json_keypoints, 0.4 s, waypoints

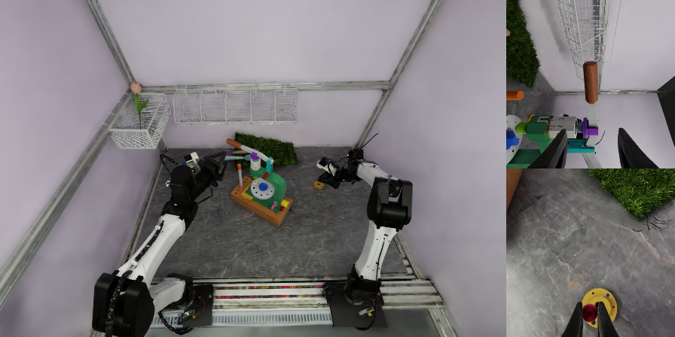R 475 -280 72, 36 60 -71, 86 -51 1, 13. L 378 155 337, 82 -57 -1, 0 -3 100, 45. Camera -113 59 888, 63 -1 -78, -2 -100 0
{"right": {"points": [431.2, -352.4, 157.2, 460.4, -272.1, 71.5, 488.7, -288.6, 71.8]}, "left": {"points": [278.9, 223.6, 339.0, 377.4, 154.3, 370.1, 377.7, 156.2, 304.8]}}

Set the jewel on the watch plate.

{"right": {"points": [441.7, -364.3, 149.5, 470.5, -283.6, 64.2, 496.6, -298.5, 64.2]}, "left": {"points": [279.0, 223.6, 338.9, 377.4, 154.3, 370.5, 377.8, 156.3, 304.3]}}
